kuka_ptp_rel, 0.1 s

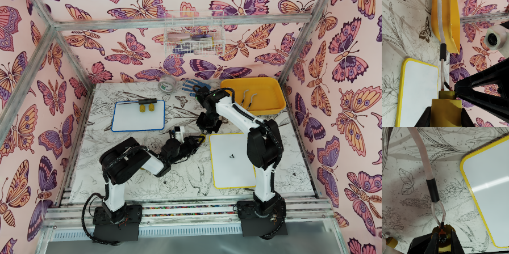R joints 30 113 97 -69 -8 57, 329 -84 118, -2 17 -99, -45 -88 -14, 13. L joints -49 113 37 65 7 -82, 300 -67 98, 55 -81 -19, 2 -22 98, 31. Camera -150 -9 974, 51 -1 -86, -4 -100 -1

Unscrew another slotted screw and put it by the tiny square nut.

R: PTP_REL {A1 -0.02, A2 -0.10, A3 -0.09, A4 0.00, A5 0.00, A6 -0.03}
R: GRIP(14.0)
L: GRIP(0.0)
